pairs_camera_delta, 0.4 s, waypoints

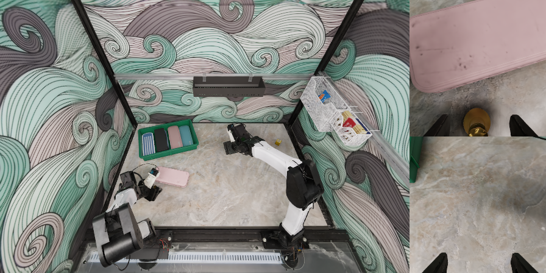R 148 56 931, -19 7 98, 95 -23 20, 61. L -265 278 894, 32 12 94, 87 36 -34, 60. Camera 895, -1 -65 -76

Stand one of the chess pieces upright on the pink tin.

R: rotation rx=+0.0 ry=+0.0 rz=+0.0 grip=-1 | L: position x=-3 y=+10 z=+12 rotation rx=+0.9 ry=-1.0 rz=+0.8 grip=+1
